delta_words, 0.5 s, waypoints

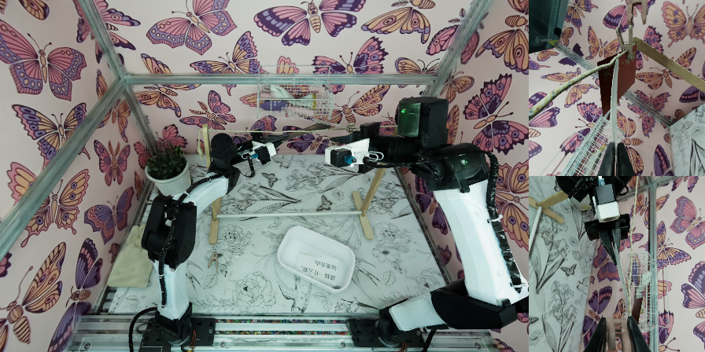R 172 397 439, -67 42 61, -8 -86 50, 17. L 62 481 559, 95 -26 19, 32 82 -48, 1. Camera 865, 0 76 65, 100 0 0

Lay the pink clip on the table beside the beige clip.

R right 14 down 29 near 17 tipnear 1 ccw 1 tipright 3 close 3 L right 12 down 71 near 11 tipleft 4 close 1
